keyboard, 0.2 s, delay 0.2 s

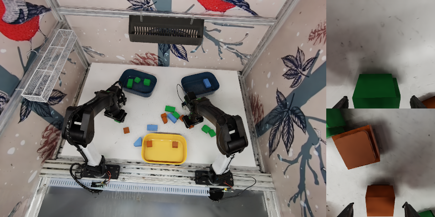R 191 942 407, 0 100 0, 91 0 42, 55. L -254 946 440, 0 100 -2, 92 -1 -39, 67. Camera 978, 2 88 48, 100 -2 0

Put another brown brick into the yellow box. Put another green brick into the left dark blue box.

R> x1 L> w1
